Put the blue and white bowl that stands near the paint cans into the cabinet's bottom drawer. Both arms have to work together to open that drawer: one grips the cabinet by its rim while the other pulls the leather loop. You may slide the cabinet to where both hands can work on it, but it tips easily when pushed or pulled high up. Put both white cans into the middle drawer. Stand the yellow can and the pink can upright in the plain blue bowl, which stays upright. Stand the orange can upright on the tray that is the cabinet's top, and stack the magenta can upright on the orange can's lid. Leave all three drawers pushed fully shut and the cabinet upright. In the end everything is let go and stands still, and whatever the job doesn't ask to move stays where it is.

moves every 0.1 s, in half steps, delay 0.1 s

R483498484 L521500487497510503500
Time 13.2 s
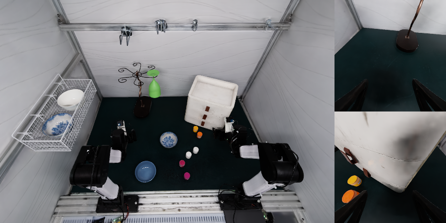C550 R586701386481546587598507518090 L436703382491546588599495512089

R468496470 L544500474491520505500
R439492446497500499482 L586498448485538511500
R421482435497500497482 L618492428482554516500
R413478443484496490478 L638494413475566520490
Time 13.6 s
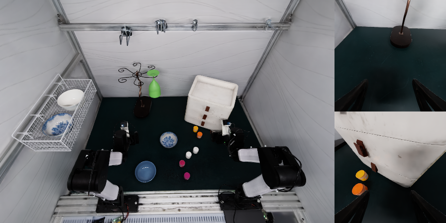C550 R578702380478547585597507521077 L444702378499549587600498502089

R417482457471494482487 L641504402469568522490
R434490470462496478492 L639510396463570524487
R445492477461496476500 L637508395462568526492
R471512482469500480500 L635496401464568526488
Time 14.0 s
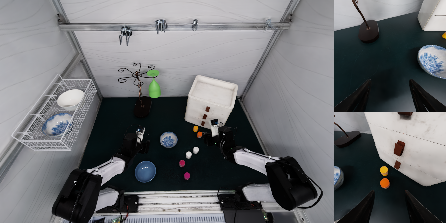C550 R561696374473556578595503530059 L468700363525560576593506465074

R488528489474504485500 L634488400468568525492
R502540499482506489500 L628488399468566525491
R501536510489506493500 L625488398468566525494
R498514515 L620492402468564525495
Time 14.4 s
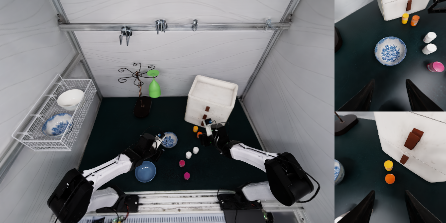C550 R558701372477568570595501531059 L493697348542573554572508432061

R497496518 L614490404468562525500
R496484520508502500500 L595492416473552521500
R494480521509502501500 L578492428476546518500
R495480518509502501500 L549502449483530514500
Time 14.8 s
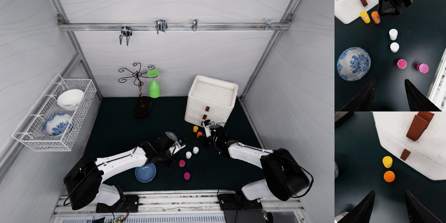C550 R558704372478570568595500531059 L513696335547584528546504412058

R495480516506502500500 L533510465488520510500
R495480516506502500500 L521518481493512504500
R497482516506502500500 L518522492494508502500
R497486511 L516514499
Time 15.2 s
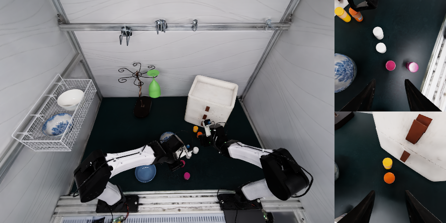C550 R558703373478569569595500530059 L518699330544588519537501407058

R498494507 L517506501
R499498503 L515496502503504495500
L515492500503504495500
L512494498
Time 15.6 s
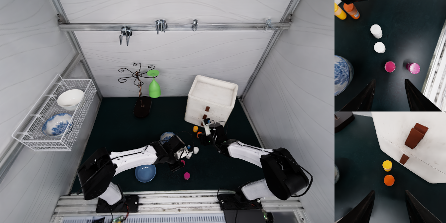C550 R558702374479568570595499530059 L519701330544588518537500407058

L510494499
L508496500
L506496500
L506496500
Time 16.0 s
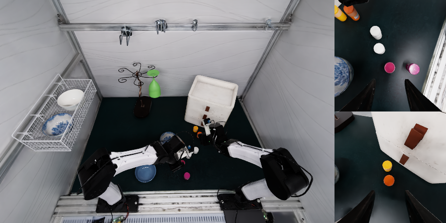C550 R558702375479568570595499530059 L519701330544588518536501407058

L506496498
L504496501
L504496501
L503496501
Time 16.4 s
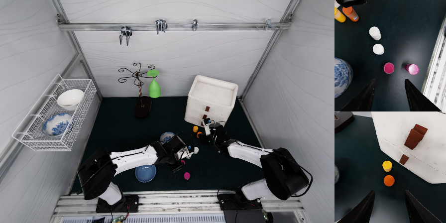C550 R558702375479568570595499530059 L519701330545588517535501406058

L503496501
L503496503
L501496502
hold
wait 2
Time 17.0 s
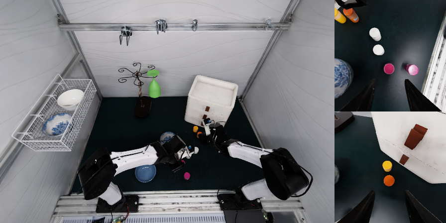C550 R558702375479568570595499530059 L520700330545588517535501406058

R494520514 L504526505
R489542531 L507554510
R485562545 L514582512498498501500
R484564555 L515600508
R486540555508500504500 L514584506
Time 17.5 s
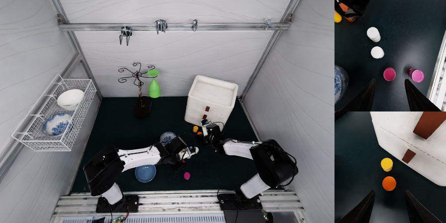C550 R557711378480571567595499530059 L522708331545588517535500406058

R488520550510500505500 L515560508
R490504537510498505500 L511534507
R494500529508498504500 L503524503
R499498517505498503460 L495520497498498501460
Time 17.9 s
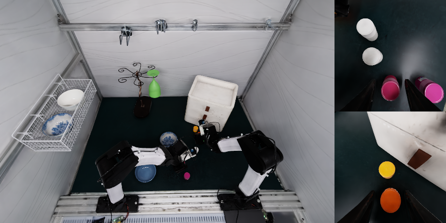C550 R554717383479569569596499530059 L525716333546587517535500406058

R501500510503498501460 L490520495497498503460
R502500506502498499462 L487520492495498506462
R501504504500498500470 L485520492497498505469
R501504504500498500470 L485520492495498506469
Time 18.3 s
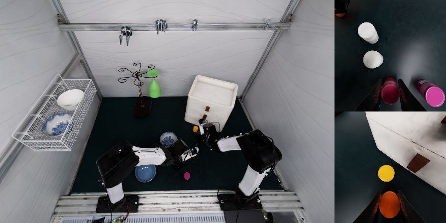C550 R554716385479568570596499529031 L526716334547587518535501406031

R501504504500498500470 L485520492495498506469
R501480496 L485498492
R500456487 L482478491497500503490
R504410474500506500490 L469468487497496503490
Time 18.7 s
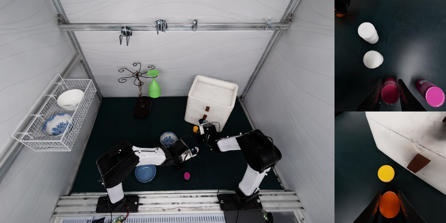C550 R554716384479568570596499529031 L526716334547587518535501406031

R508366466500512500490 L453458483497492503490
R512338465500520500490 L419452477498482501490
R515338462497524499490 L390452476500470500490
R529358464490528495490 L358456473501458502490
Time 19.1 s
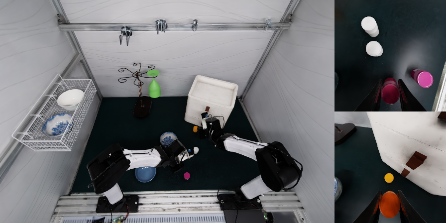C550 R553693383479563575596501526031 L519711330546587518538499408031

R539374465483532493490 L346456475501452504490
R547378477481532491490 L343462474501450504490
R549374483482532491490 L342470472499450504490
R558378505485532492490 L354484470496456508490
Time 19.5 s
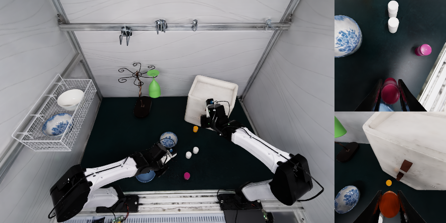C550 R555666384487563577599502515031 L497704326543585529557499418031

R568394529484532490490 L369492470495462510490
R582434562480532489490 L402500474493472511490
R593464582480532489490 L425506475493480511490
R596494594481528491490 L450508482494488508490
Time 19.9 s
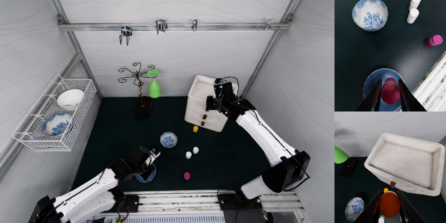C550 R562644395497562578600503501031 L480700323537585537571499430031

R592510601483524493490 L464508486496492508490
R583524600486516494490 L476504491497494505490
R572530597489510497490 L484500495
R554536573491502497490 L487500498
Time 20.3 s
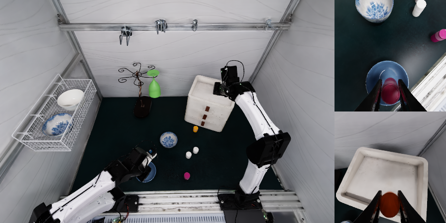C550 R578643415510565575599501486031 L476701321534587535574499432031

R541534558493498498490 L489498499
R523538533493496498490 L489498499
R509540522496496499490 L489498499
R500540513 L491498499
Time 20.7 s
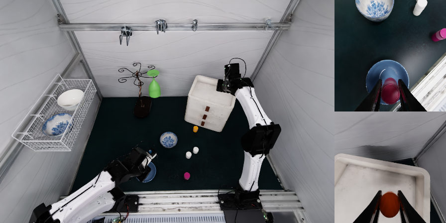C550 R586650425512568573599500484031 L476701321534587535574499433031

R499540511 L494500500
R498534507 L496502499
R499520504
R501508502
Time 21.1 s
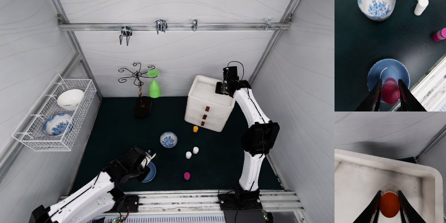C550 R585655427511569572599500485031 L475701321533587536574499433031

R502506499
R501506497
R501506496
R503504495
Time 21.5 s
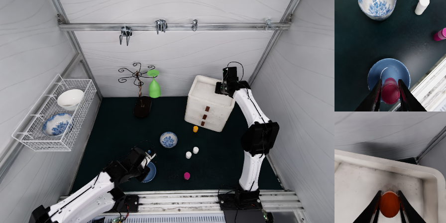C550 R585655428511568573599500485031 L474701321532587536575500434031

R503506495
R503504495
R501498496
R501496496
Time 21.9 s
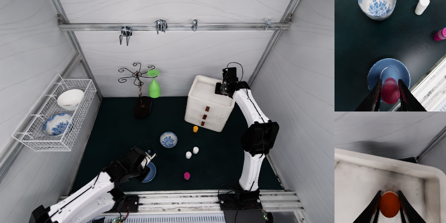C550 R585657428511568572599499486031 L474701321532588536575500434031

R501496496
R503496495
R501496496
R501496496
R501496496500500500522 L505516511
R501496496500500500522 L509532522
R501496496500500500520 L513546529
R501494497 L518552532
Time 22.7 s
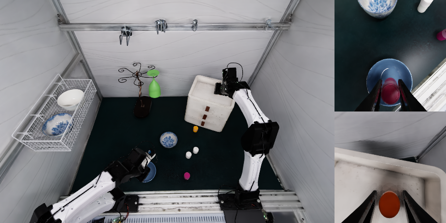C550 R585657427511569572599499486051 L474705322531588535576500435031

R501492497 L522538529509504495490
R501494497 L523522526510504493490
R498478486 L522504524512504490490
R494464473 L519498521510504493490
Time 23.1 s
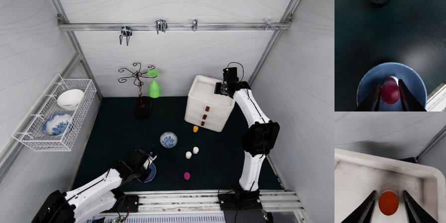C550 R586656427511568572599499485052 L475714323529590534576500435031

R483448451 L515496514506504494490
R474434437 L511496509503504497490
R451436409 L509498508
R429452386 L506498506
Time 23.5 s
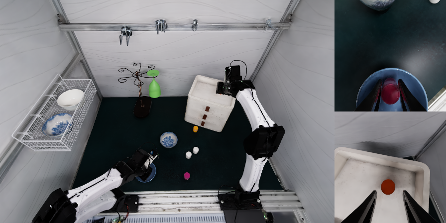C550 R584648420510568573599499486052 L476714325531588536576500435031

R414486372497504499505 L506496506
R412508372496506499505 L506496505
R419542389496510499506 L506496505
R427564406497512499500 L506496505
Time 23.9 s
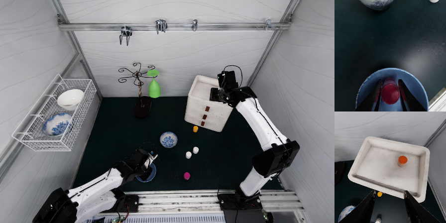C550 R568643398507568573600500491057 L476714325531588536575501434031

R430592423499516498506 L506496505
R428604437504516499500 L505496503
R433614460515524500506 L503496501
R439620479523532499500
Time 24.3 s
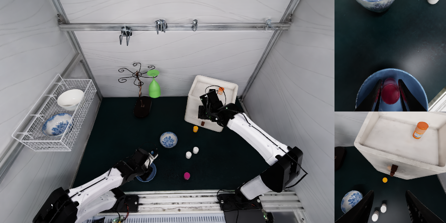C550 R555660381508572569600496492064 L476714326532588536575501434031

R453622504537546497500
R458628521546558494500
R469634535548562493500
R480628538548560493500
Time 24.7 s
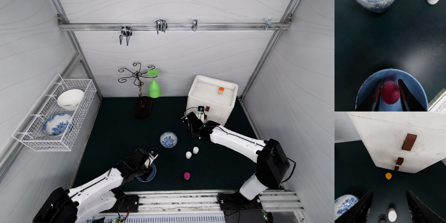C550 R546682377522564573597493477067 L476714326532588536575501433031

R496596541543546497500
R506572540535534499500
R511542536527520500500
R516532533518514498500
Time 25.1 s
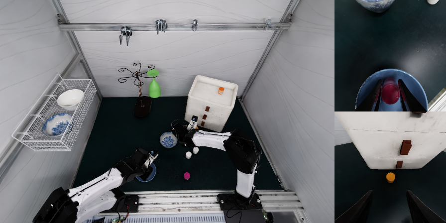C550 R543699382537553576591496458067 L477714326532588536575500433031

R518526524511510495500
R516526518506508492500
R513526507503506489500
R511526501500504487500
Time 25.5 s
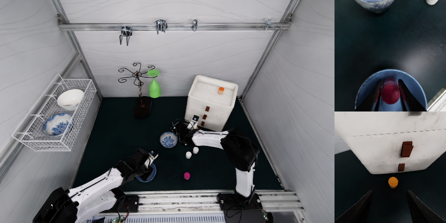C550 R544700386538550578589502455067 L477714326532588536574500433031

R512524498500504487500
R512526498500504485500
R514526498500504485500
R514524498500504485500
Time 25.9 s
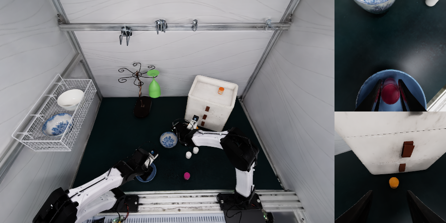C550 R544700386538550578589503455067 L477713326532587536574500433031

R511522496498504488500
R508512498500502492500
R504502499
hold
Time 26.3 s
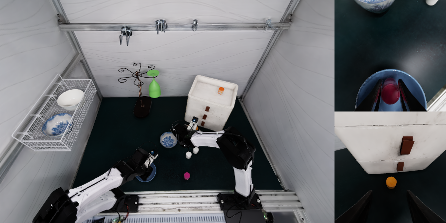C550 R545703386541548577589498454067 L477713326532588536574500433031

hold
hold
hold
R509520516
R518538532499500503500
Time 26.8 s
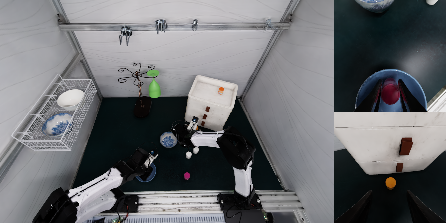C550 R546703386542547578589497454067 L477713325532588536574500433031

R528556548
R530566556
R514554550498494507500
R499538544500492508500
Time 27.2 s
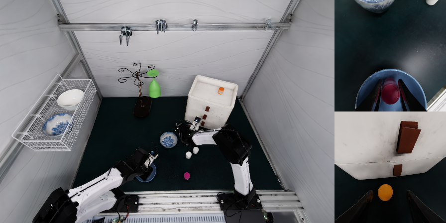C550 R553711392546547576587494450067 L477713325532588536574500433031

R487520533501490510500
R483512526501492510500
R482508516500492508460
R483506512500494508460
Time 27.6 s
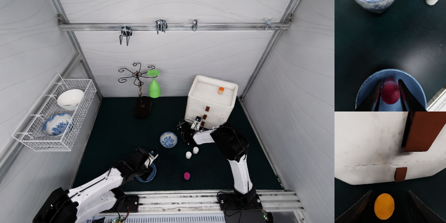C550 R554714396545546576587495451058 L477713325532588536574500433031

R482506510499494509460
R483506507498494507469
R483506507498494507470
R483506507498494507470
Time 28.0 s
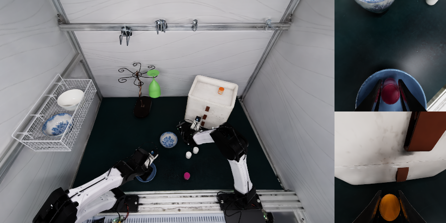C550 R554715396545546577588495452031 L477713325532588536574500433031

R486506509499496509490
R485486498500496506490
R482468491500496506490
R477454472499488504490
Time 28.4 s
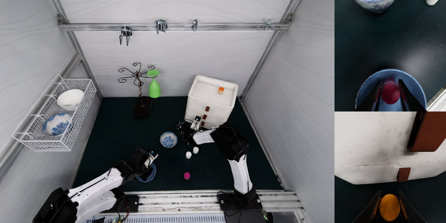C550 R554715397544547577588495453031 L477713325532588536574500433031

R471438455499480504490
R452422421501460504490
R439412399504444501490
R423416386507430502490
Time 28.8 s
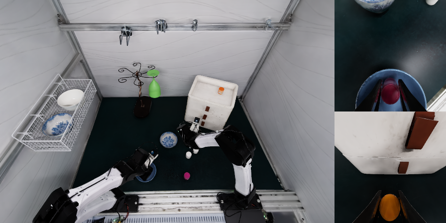C550 R549710388532550580594496465031 L477713325532588536574500433031

R408420386508424504490
R398432387508422504490
R393444387508424504490
R395466390508440504490
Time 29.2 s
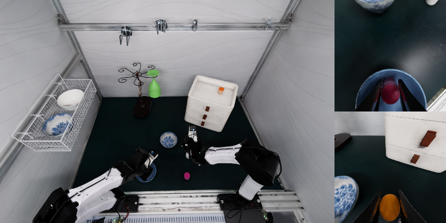C550 R535701368498551586600496505031 L477713325532588536574500433031

R398484394506454505490
R414510412506476505490
R434534430506492505490
R465558461505506503490
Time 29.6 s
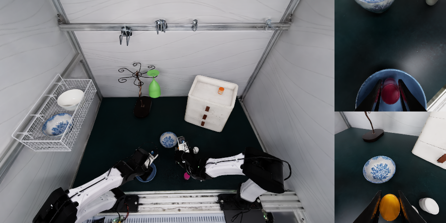C550 R517702350473551582594496533031 L477713325532588536575500433031

R481558485509512508490
R491530505510514513490
R495508510514512517490
R499498509510510513490
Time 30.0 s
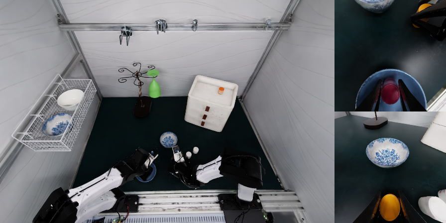C550 R513715345474552581594494533031 L477713325532588536575500433031

R506500505507508508490
R511500501503506503490
R513502500503506501490
R513502500
